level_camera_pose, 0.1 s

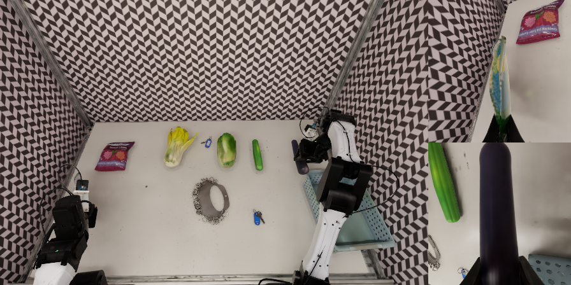R 332 784 556, -34 93 13, 94 34 -6, 36. L -448 735 343, -47 52 71, 86 47 22, 8. Camera 883, -1 77 64, 100 1 0
R583696389466593513594534494036 L388684336453552571586547522008

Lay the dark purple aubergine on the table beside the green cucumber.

R581701398465592519593536492032 L391679337461548579591534524004
